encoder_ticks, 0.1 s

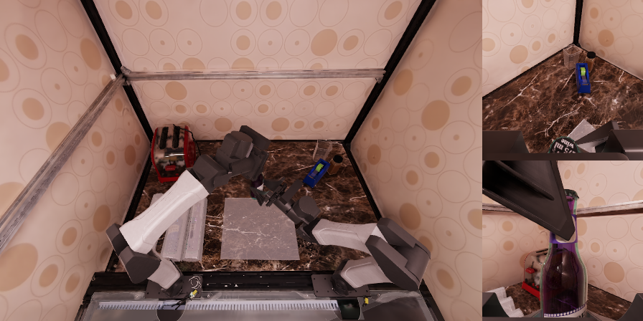R joints 44 82 28 66 -3 0, 299 -2 222, 67 71 21, 73 -69 1, 48. L joints -46 88 100 -42 -1 0, 299 2 326, 61 -61 -51, -70 -71 0, 27. Camera -125 62 876, 64 -1 -77, -1 -100 0
2550,2983,2372,2800,2018,2053,48,1527,3049,3184,1565,2038,2046,27

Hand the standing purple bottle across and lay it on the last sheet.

2551,2982,2392,2793,2031,2054,48,1527,3049,3184,1566,2038,2046,0
